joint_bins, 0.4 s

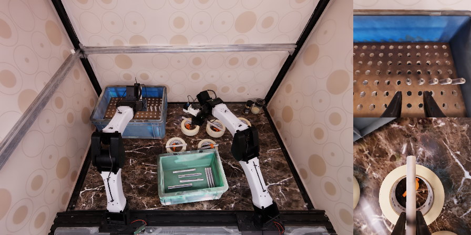R joints 23 143 135 -59 -15 -33, 511 -41 80, 24 38 -89, 85 -52 0, 11. L joints -4 117 101 -25 -1 -2, 573 270 175, 74 -4 -67, -4 -100 2, 31. Camera -126 66 886, 64 0 -77, -1 -100 0

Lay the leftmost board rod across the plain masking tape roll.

128 128 128 128 128 128 0 128 128 127 129 128 128 87
